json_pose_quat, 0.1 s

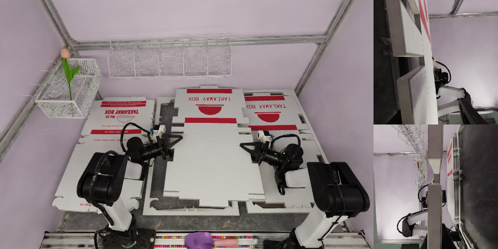R 348 -127 162, 35 94 2, -3 3 -100, 8. L 343 136 175, 40 -91 3, -4 2 100, 61. Camera -93 46 876, 60 8 -79, 9 -100 -3
{"right": {"position": [0.348, -0.127, 0.162], "rotation": [0.705, -0.687, 0.135, -0.114], "gripper": 0.008}, "left": {"position": [0.343, 0.136, 0.175], "rotation": [0.701, 0.682, 0.132, 0.160], "gripper": 0.061}}

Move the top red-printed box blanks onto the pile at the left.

{"right": {"position": [0.350, -0.127, 0.173], "rotation": [0.710, -0.681, 0.116, -0.137], "gripper": 0.000}, "left": {"position": [0.344, 0.136, 0.175], "rotation": [0.701, 0.682, 0.134, 0.160], "gripper": 0.060}}
